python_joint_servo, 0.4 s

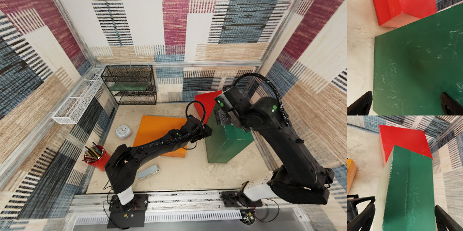R joints 40 89 121 -91 42 20, 302 -203 382, 70 -27 -66, -2 -93 36, 85. L joints -53 103 79 -10 5 -63, 312 -125 187, 42 -71 -57, -6 -65 76, 93. Camera -42 57 796, 63 -1 -78, -3 -100 -1
right.servo_j([0.704, 1.552, 2.105, -1.594, 0.731, 0.353])
right.gripper.move(0.085)
left.servo_j([-0.926, 1.805, 1.387, -0.178, 0.087, -1.104])
left.gripper.move(0.093)

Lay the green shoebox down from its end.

right.servo_j([0.723, 1.580, 2.113, -1.617, 0.796, 0.412])
right.gripper.move(0.086)
